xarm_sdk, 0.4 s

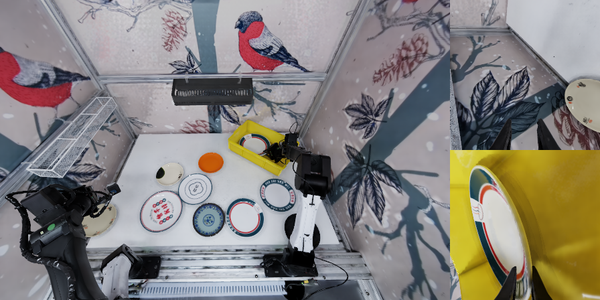R 559 -305 38, 57 50 -65, -49 -43 -76, 17. L 218 446 242, 75 35 -57, -52 -23 -82, 28. Camera -52 -56 795, 64 0 -77, -1 -100 -1
right.set_servo_cartesian([558.7, -305.0, 37.8, -130.9, 0.2, -48.8])
right.set_gripper_position(154)
left.set_servo_cartesian([217.9, 445.7, 241.8, -124.6, 0.4, -65.2])
left.set_gripper_position(254)

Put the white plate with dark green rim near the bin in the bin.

right.set_servo_cartesian([558.5, -305.0, 37.3, -137.6, 0.4, -48.9])
right.set_gripper_position(145)
left.set_servo_cartesian([217.9, 445.6, 241.8, -124.6, 0.3, -65.3])
left.set_gripper_position(256)
